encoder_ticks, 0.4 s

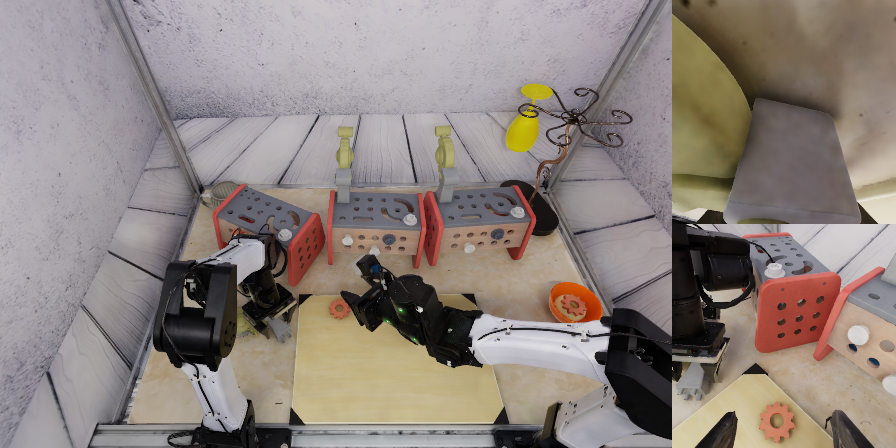R joints 60 90 48 19 13 6, 271 72 173, 66 65 -38, 70 -72 -1, 58. L joints -4 105 63 -63 8 -49, 251 260 26, -24 -12 -96, 70 -71 -8, 56. Camera -125 94 848, 65 2 -76, 1 -100 -2
2728,3072,2592,2261,2193,2120,58,1997,3237,2765,1330,2137,1489,56

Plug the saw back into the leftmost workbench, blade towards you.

2728,3072,2592,2261,2193,2120,58,1997,3227,2747,1359,2132,1487,56
